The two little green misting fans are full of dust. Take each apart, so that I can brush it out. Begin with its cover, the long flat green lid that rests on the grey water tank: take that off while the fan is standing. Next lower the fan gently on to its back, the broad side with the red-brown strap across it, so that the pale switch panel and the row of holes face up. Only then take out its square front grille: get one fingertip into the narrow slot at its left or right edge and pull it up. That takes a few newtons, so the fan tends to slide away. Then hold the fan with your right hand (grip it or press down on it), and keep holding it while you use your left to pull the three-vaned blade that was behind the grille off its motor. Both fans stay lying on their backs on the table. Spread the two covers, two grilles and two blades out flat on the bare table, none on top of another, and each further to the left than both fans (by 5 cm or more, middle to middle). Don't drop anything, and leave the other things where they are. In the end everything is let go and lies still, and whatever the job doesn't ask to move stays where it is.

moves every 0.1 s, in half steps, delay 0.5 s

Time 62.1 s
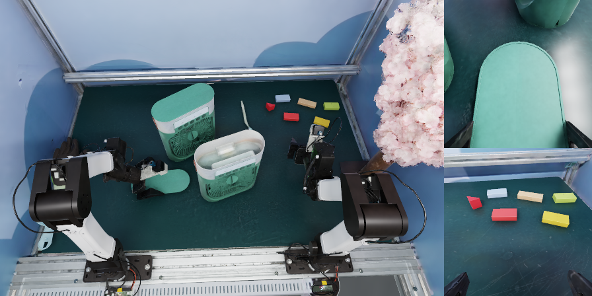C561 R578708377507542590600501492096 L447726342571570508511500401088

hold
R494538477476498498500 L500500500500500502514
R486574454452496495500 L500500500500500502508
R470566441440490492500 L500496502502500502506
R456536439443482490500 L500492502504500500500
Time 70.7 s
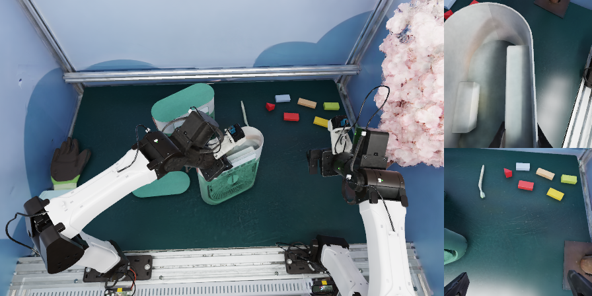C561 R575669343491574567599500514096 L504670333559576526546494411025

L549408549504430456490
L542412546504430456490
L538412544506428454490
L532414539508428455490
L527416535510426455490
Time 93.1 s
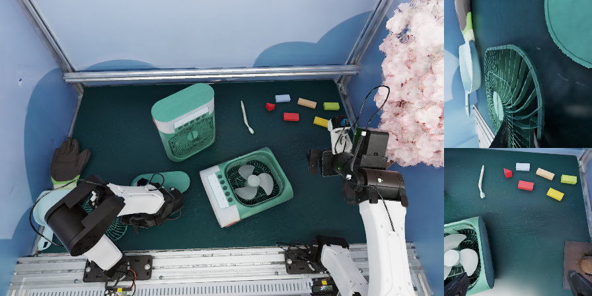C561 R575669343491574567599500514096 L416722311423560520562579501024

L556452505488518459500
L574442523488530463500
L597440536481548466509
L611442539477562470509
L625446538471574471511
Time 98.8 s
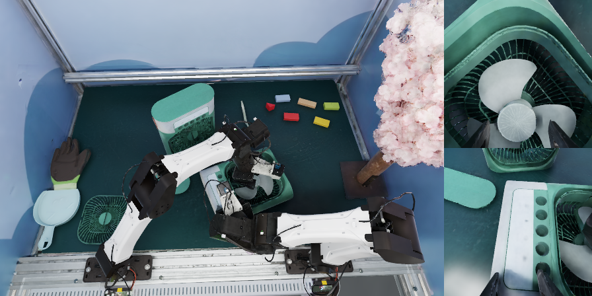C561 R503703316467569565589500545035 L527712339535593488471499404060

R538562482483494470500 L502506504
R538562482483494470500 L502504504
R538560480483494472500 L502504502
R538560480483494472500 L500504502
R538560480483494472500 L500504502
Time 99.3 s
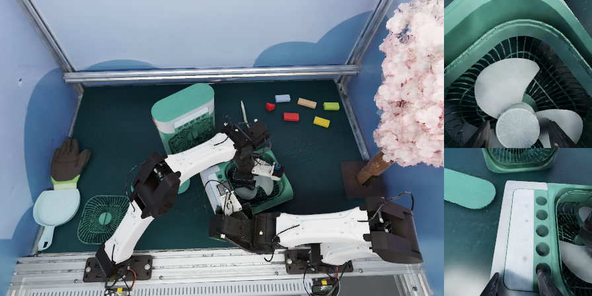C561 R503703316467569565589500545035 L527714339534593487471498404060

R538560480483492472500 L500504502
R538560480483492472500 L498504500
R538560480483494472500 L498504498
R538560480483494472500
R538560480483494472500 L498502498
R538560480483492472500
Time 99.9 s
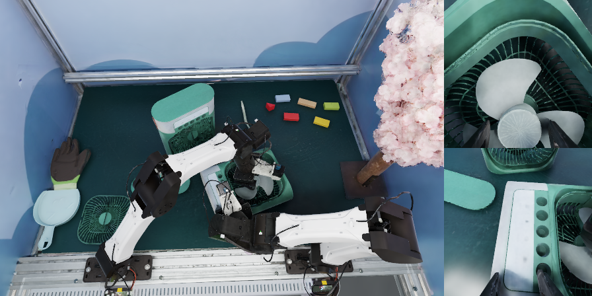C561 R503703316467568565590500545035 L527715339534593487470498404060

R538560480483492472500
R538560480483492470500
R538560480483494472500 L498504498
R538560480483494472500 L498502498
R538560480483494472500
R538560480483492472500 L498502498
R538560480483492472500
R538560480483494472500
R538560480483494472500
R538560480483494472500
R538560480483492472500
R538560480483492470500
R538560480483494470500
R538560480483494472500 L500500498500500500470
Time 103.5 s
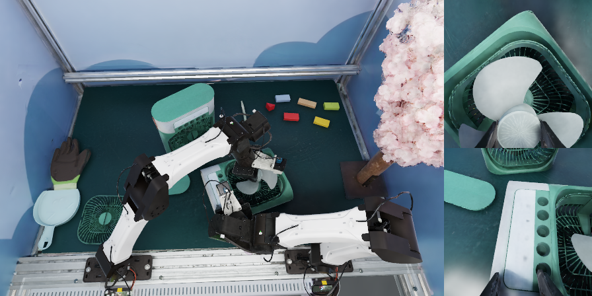C561 R503703316467568566590500545035 L527701339539591491470503405042

R538560480481494472500 L506458505507500493490
R538560480481492472500 L502480504
R538560480483492472500 L498504502
R538560478481492472500 L496514500
R538560480481494472500 L498514500
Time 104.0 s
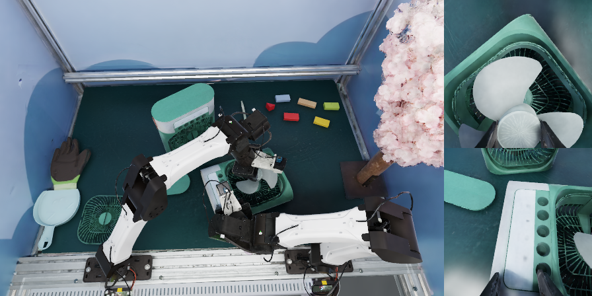C561 R503703316467568566590500545035 L527699339540591491470504405042

R538560480481494472500 L498514500
R538560480483492472500 L500512500
R538560480481492472500 L500512500
R538560480481492472500 L500512500
R538560478481494472500 L500512500
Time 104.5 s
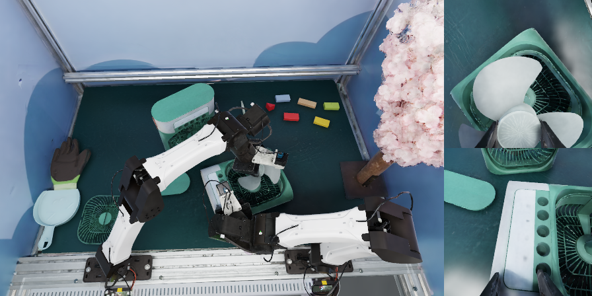C561 R503703316467568566590500545035 L528692339544589495471509405042

R538560480481494472500 L500512502
R538560480481492472500 L500512502
R538560480481492470500 L500512500
R538560478483492472500 L500510500
R538560478481494472500 L500508500
R538560480481494472500 L500506502
R538560480481492470500 L500504500
R538560478481492470500
R538560478481492472500
R538560480481494472500
R538560480483494472500 L491490513504494498490
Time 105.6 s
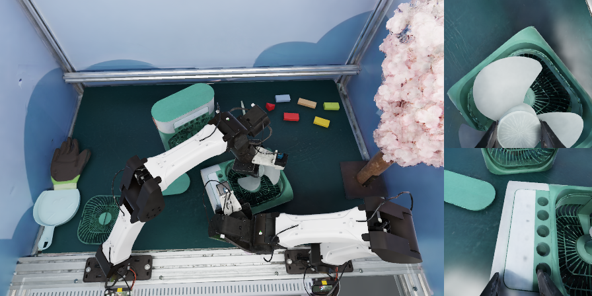C561 R503703316467568566590500545035 L528693339544590494471508405042

R538558482483494472500 L481482526508488499490
R536554481484494474500 L460454540513480495490
R536550483484494476500 L442420555517472490490
R531540487488496481500 L414386560522464484490
R527528489489496485500 L398362560524460478490
R521514490491496491500 L381368541522458478490
R517502494492496495500 L375388526518458482490
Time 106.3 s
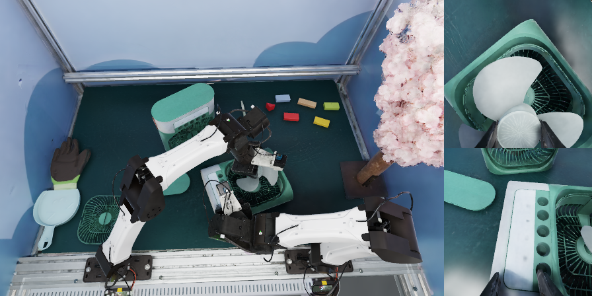C561 R503703316467568566590500545035 L526696340541591494472507404042

R513490495496498502500 L370426495510462485490
R506476499497498506500 L372450477505464486490
R504466498497496508500 L376478452501466488490
R504460496497494510500 L387488439501468486490
R518458506495492506516 L403506426502472484490
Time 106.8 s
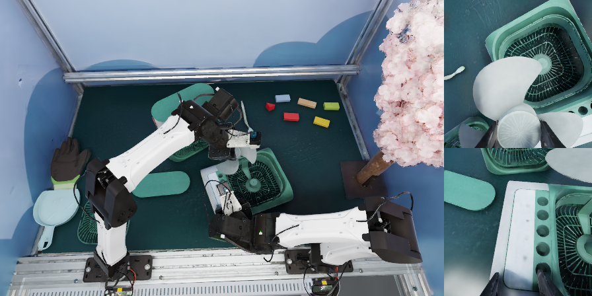C561 R503703316467568566590500545035 L506682350545589512495516401042

R529458515492490499516 L413518421504472482490
R552456547490496495539 L425532422508472479490
R566456567489502491531 L433538425512472477490
R570452581491508493531 L442548432518470476490
R564450581492510495516 L448556437523468474490
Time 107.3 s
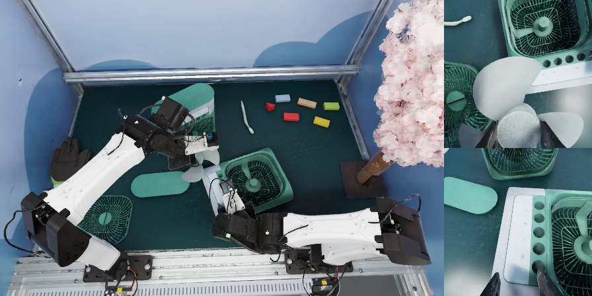C561 R504699316463566565589505545038 L478680340542588520519513403042

R545460557494504497509 L453570447527468472490
R529468537494500499500 L456578459529466475490
R509476513496494502500 L470574479516472485490
R498478502498492502500 L483566490503478494490
R494478497498492504500 L493548505481484506490
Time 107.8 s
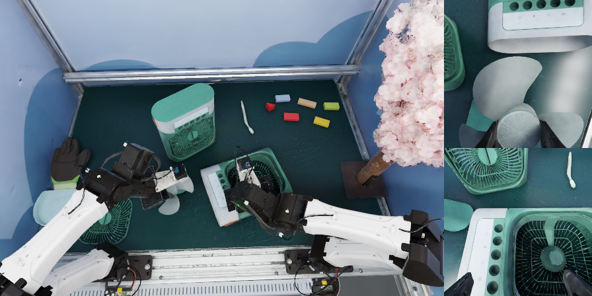C561 R517691330471569567593505536091 L459695320543586529537512408042

R494478497498492504500 L499538510470490515490
R492478499500494504500 L504524517468494515490
R494478499500494504500 L508508521477496512490
R496480500500496504500 L506502517489496507490
R498488500 L503500510496498504490
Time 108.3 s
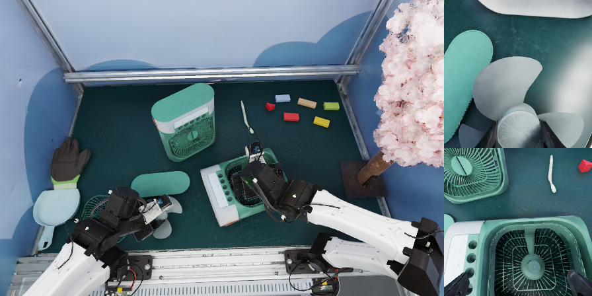C561 R523689337476570567595504531095 L451713309544581540552514416042

R500494498 L501494510
L501494510
L501492510
L503490510
L503490510
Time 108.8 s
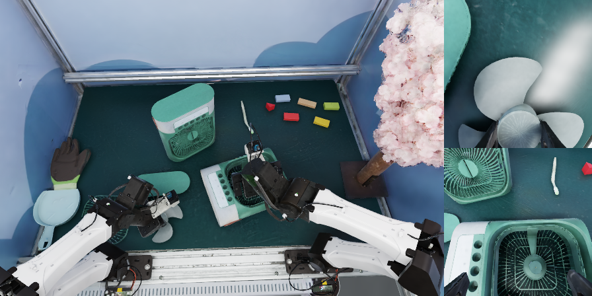C561 R522687337473570566594505533095 L450722308532593519554499416042

L503490510
L501490510
L501492510
L501494508
L501494506
L504494504
L504494504
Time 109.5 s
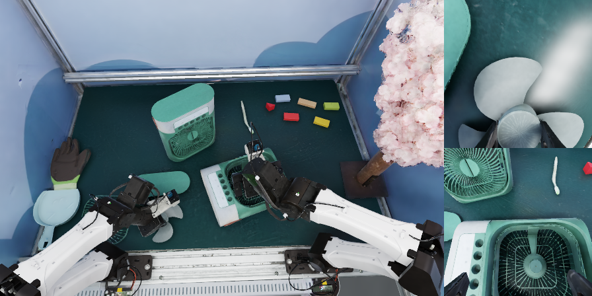C561 R522686337472571565594505534095 L450722308532593519554498416042

L504496502
L504498500
L502498500
hold
L502498500500500498516
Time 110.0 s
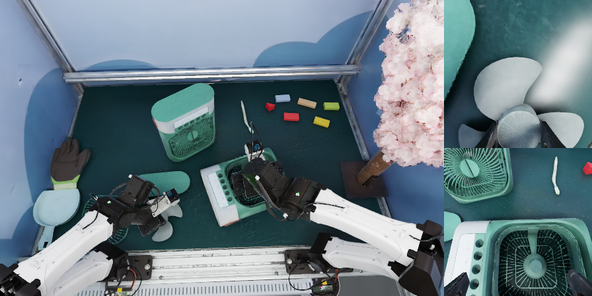C561 R522686337472571565594505534095 L450721309531593520555500416042

L504498500500502498516
L504494500504502496512
L502490500509502495500
L500482498519502490500
L499480492525500486500
L492500479519500488500
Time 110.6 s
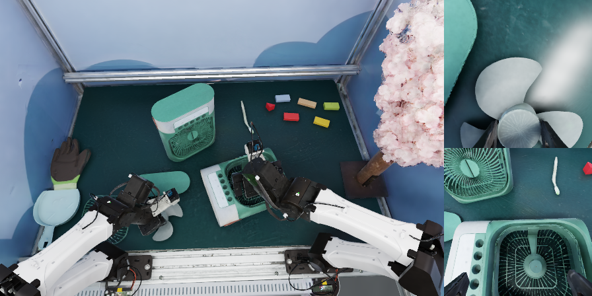C561 R522686337472571565594505534095 L450721309531593520555500416045

L487518473511500493500
L480544460490500503500
L475562449471500511500
L478536462462496514500
L482504478463494512500
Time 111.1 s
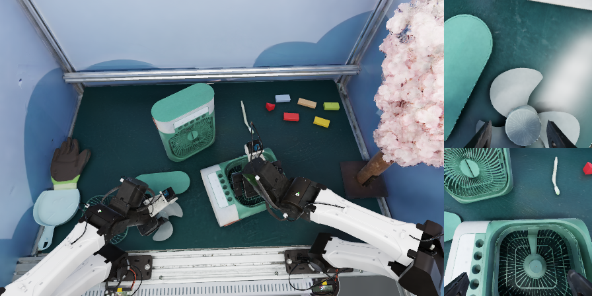C561 R522686337472571565594505534095 L451716311537588531555507417056

L496442518475492506509
L511394551488492497508
L520370566497494492509
L522372566497498490506
L520376562499502488509
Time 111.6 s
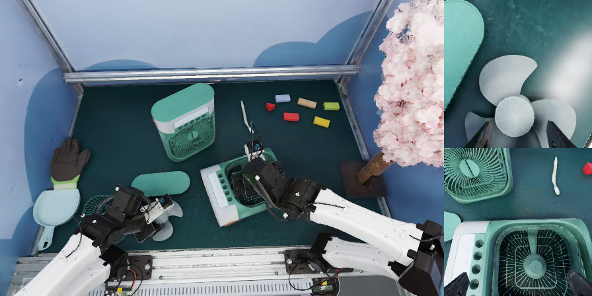C561 R522686337473571565594505534095 L448719306536588530556505417056

L520376562503506486506
L524374565510510483510
L528372567514512481508
L531374575518514480512
L532374582522516478509
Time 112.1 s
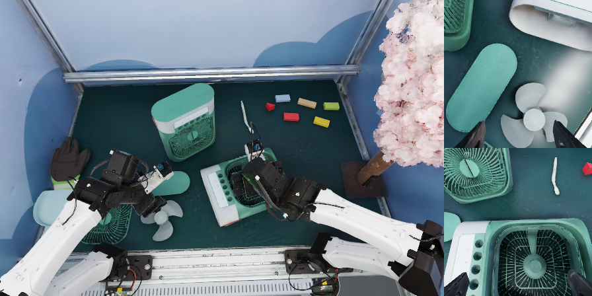C561 R522686337473571565594505534095 L452694322538587531562501422071

L533392596522516480509
L534408608520514482505
L532446624511510487500
L529476635507506489500
L523510631499502494500
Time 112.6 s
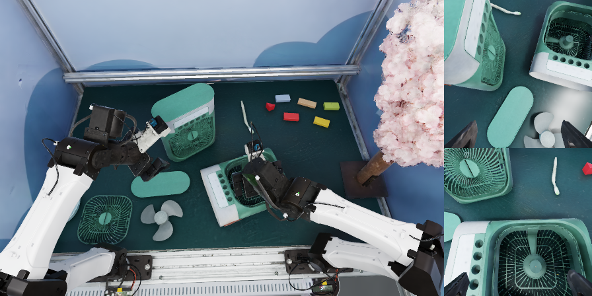C561 R522686337473571565594505534095 L457664340550576543561505421088

L518530622494500495500
L513530590
L506526563496500498500
L503514530
L502506516
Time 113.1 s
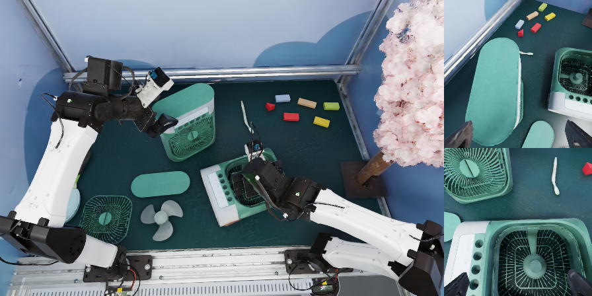C561 R522686337473571565594505534095 L463648365558565548558508419094

L501506508
L501508508
L501508508
L501508508
L501508508
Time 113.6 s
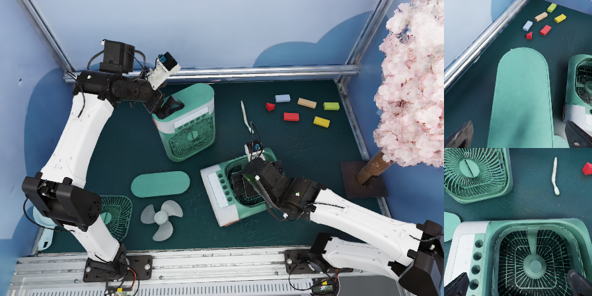C561 R522686337473571565594505534095 L465652379558566547559506419094

L501508508
L500506504
hold
hold
hold
hold
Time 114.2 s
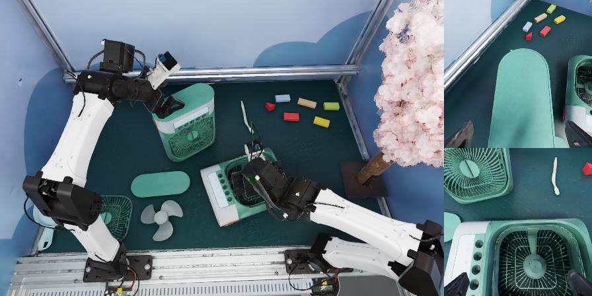C561 R522686337473571565594505534095 L465653380559566547558505419094

L506502501
L512504503
L522514506498502502500
L527522513496504502500
L533534513494504503500
L533538513492504503500
L525536509491502505500
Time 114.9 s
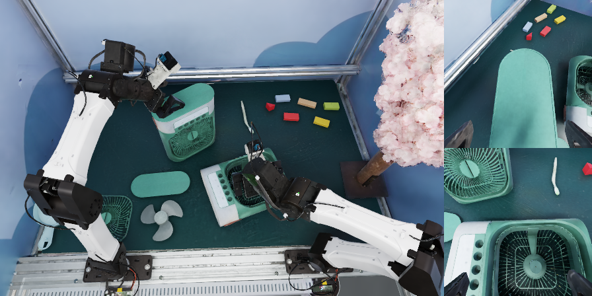C561 R522686337473571565594505534095 L465653381559566547559505419094

L517534508491502505500
L510530505493500505500
L506530503493500505500
L506524501494500503500
L506524501493500505500
